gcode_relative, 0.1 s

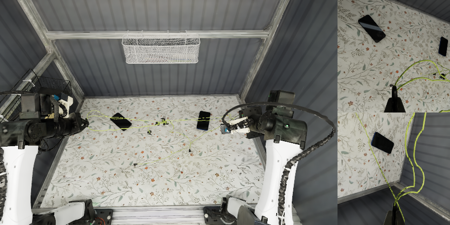R 267 -332 357, 68 14 -72, 69 18 70, 4. L 266 266 354, 63 -28 -73, 6 -91 41, 4. Camera -121 -57 882, 64 0 -77, -2 -100 -1

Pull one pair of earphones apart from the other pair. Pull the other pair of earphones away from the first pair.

T1 G91 G1 X0.0 Y0.0 Z0.0 A0.0 B0.0 C0.0 S0.0
T2 G91 G1 X-1.1 Y0.4 Z0.4 A0.3 B0.1 C0.1 S0.0
